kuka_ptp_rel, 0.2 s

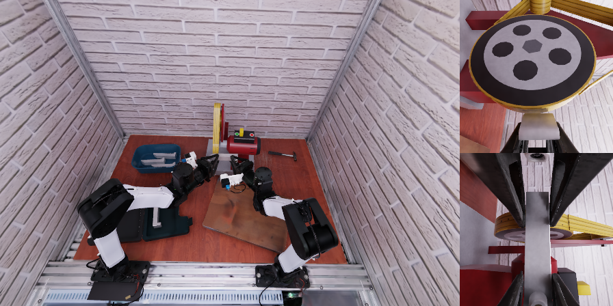R joints 20 90 34 56 -19 -88, 399 -106 213, 78 62 -1, 3 -2 100, 27. L joints -41 104 52 50 -5 -89, 400 -32 214, 80 -60 -3, 3 -1 100, 27. Camera -132 -80 887, 65 -1 -76, 2 -100 3

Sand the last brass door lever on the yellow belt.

R: PTP_REL {A1 -0.10, A2 -1.14, A3 -0.96, A4 -0.46, A5 1.00, A6 0.19}
R: GRIP(0.0)
L: PTP_REL {A1 -0.18, A2 0.47, A3 0.48, A4 -0.12, A5 1.00, A6 0.37}
L: GRIP(24.9)
